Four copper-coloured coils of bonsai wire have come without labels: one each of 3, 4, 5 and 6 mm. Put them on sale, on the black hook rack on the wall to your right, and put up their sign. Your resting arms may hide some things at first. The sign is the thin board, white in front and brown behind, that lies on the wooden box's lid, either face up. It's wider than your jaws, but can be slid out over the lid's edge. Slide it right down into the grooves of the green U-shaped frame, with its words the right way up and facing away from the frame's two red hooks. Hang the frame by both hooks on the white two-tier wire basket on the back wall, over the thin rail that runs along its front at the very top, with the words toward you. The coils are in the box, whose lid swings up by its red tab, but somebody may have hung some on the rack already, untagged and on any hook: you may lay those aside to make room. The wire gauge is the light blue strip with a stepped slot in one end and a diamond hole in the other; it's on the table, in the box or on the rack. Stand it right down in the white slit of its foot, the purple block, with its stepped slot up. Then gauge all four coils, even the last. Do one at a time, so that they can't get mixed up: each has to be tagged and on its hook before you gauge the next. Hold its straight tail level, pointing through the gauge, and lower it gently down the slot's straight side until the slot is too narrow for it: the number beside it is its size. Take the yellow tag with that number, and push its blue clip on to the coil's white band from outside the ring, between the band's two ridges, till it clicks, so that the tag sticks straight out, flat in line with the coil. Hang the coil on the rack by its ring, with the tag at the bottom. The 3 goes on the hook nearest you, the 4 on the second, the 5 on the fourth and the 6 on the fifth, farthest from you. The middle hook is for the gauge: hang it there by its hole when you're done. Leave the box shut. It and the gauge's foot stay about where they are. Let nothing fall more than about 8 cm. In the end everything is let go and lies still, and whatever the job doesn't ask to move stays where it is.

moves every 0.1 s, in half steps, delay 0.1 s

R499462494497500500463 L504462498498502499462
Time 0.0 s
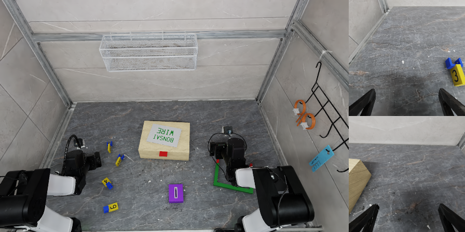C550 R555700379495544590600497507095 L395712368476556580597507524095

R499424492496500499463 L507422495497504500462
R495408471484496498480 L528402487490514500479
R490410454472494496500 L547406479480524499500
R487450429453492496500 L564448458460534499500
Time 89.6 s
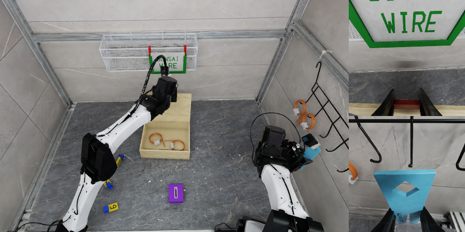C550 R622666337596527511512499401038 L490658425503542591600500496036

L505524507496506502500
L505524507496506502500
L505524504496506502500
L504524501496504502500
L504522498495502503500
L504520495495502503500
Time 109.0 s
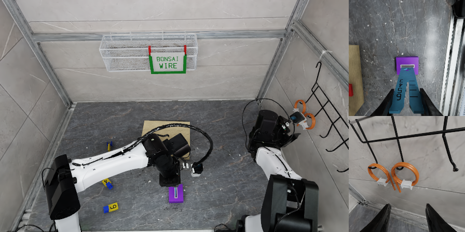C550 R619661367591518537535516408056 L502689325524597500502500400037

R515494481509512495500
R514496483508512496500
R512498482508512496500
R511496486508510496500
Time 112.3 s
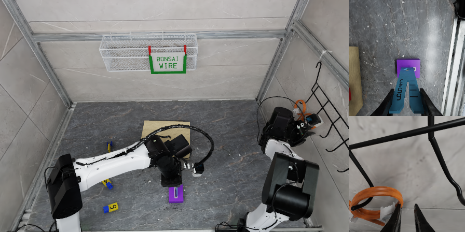C550 R637663366597515518515520403022 L503691326525597501503500400037

R501496508 L494510498
R499502504 L494510498
L495510496
L495510496
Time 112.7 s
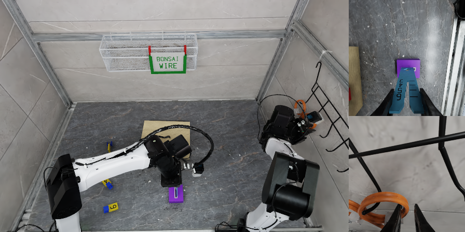C550 R637662367597515519516520403022 L503691326525597501503500400037

L494510498
L494510498
L494510498
L495510496
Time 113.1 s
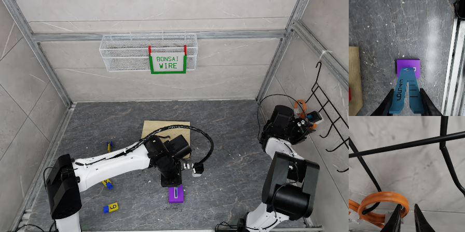C550 R637662367597516519516519403022 L503691326525597501503500400037

L494510498
R500500500501500498479 L494508495
R500500500501500498479 L494508495
R500500500501502498493 L492506494
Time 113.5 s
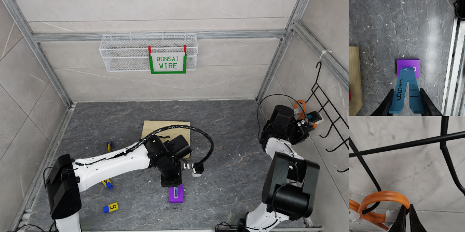C550 R637662367597515519516520403007 L503691326525597501503500400037

R500504497499500502494 L491506493
R500504497500500500494 L490504490
R500504497500500500494 L490502490
R498504499 L489502488
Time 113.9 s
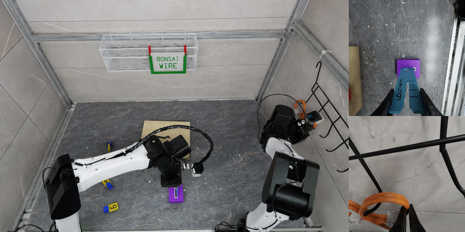C550 R637662367597515519516520403007 L503691326526597501503500400037

R498504499 L489502488
R500494497 L487502487
R500482497 L487504487
R500472497 L487506487
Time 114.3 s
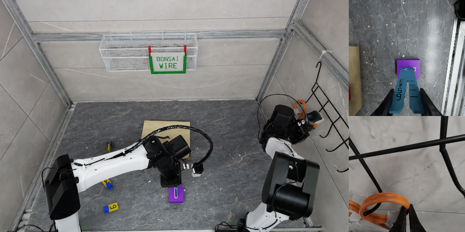C550 R637662367597515519516520403007 L503691326526597501503500400037

R498462499 L487510487
R497458498 L489510488
R492454497 L489510488498502506490
R471454495504496498494 L489510488498502506490
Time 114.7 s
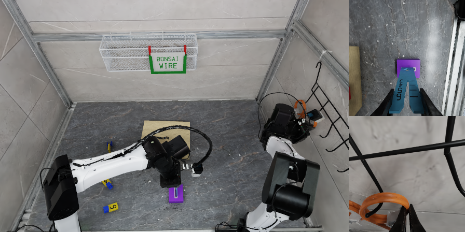C550 R637661367597517518516516403007 L503691326527596502503501400037

R454454494507490498494 L489510488498502506490
R455458495507492498494 L489510488498502506490
R456470491507492498494 L489510488497502508490
R462486487503494500494 L489510488497502508490
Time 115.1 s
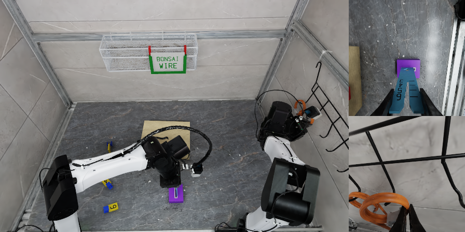C550 R632656368596516524521519404007 L502691325527596502503501400037

R460494486503494500494 L490510490497502508490
R463488486503494500495 L490510490497502508490
R468484485506496499494 L490508490497502508490
R476484486506498499494 L490508490497502508490
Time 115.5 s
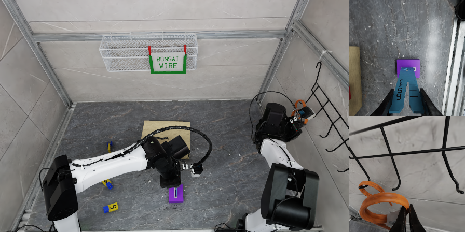C550 R626657368594517529526517405007 L502691325527596502503501400037

R477488487506498499494 L490510490497500508490
R478490485 L490510490497500508490
R478490485506498499494 L490510490495500506490
R481486485 L490510490495502506490
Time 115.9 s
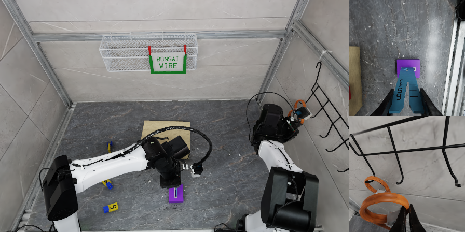C550 R623657368593517531529517406007 L502691325527596502503501400037

R487484484506500499494 L490510490495502506490
R493484487506502499495 L490508490495502506490
R496486486506502499494 L490510490495502506490
R496488486506502499495 L490510490495502506490
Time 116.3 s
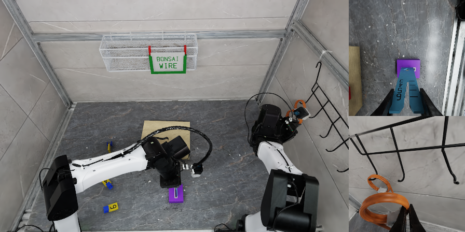C550 R622657368593517532530517406007 L502691325527596502503501400037

R496488486506502499494 L490508490495502506490
R496488489506502499495 L492508491496500505490
R498492493 L492508491
L492508491
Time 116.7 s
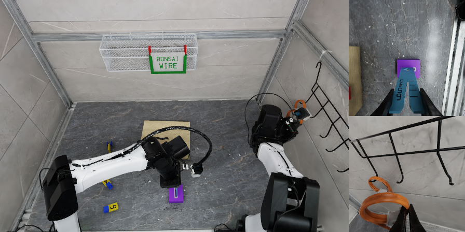C550 R621655367593515532529519406007 L502691325527596502503501400037

L493508492
L493508492
L493508492
L493508492
L492508491
L493508492
L493508492
R483516479494500511495 L492508491
R468530460489500524495 L490506490
